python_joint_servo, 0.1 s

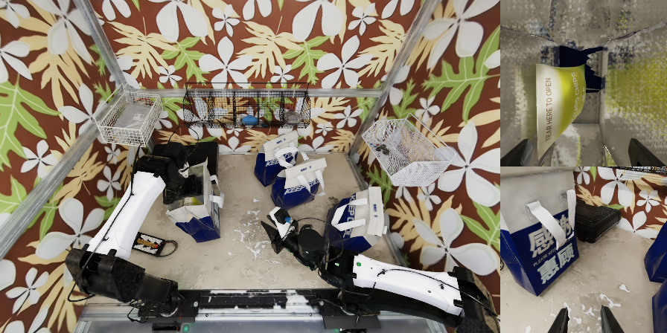R joints 64 53 28 12 23 4, 199 -29 228, 72 65 -23, 67 -74 1, 28. L joints -11 85 89 -76 3 -22, 305 242 233, 29 -9 -95, 16 -98 14, 78. Camera -97 26 839, 66 0 -75, -1 -100 -1
right.servo_j([1.111, 0.929, 0.488, 0.203, 0.401, 0.065])
right.gripper.move(0.028)
left.servo_j([-0.195, 1.481, 1.559, -1.335, 0.045, -0.381])
left.gripper.move(0.078)

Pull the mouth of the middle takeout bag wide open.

right.gripper.move(0.027)
left.servo_j([-0.198, 1.465, 1.542, -1.334, 0.039, -0.371])
left.gripper.move(0.093)
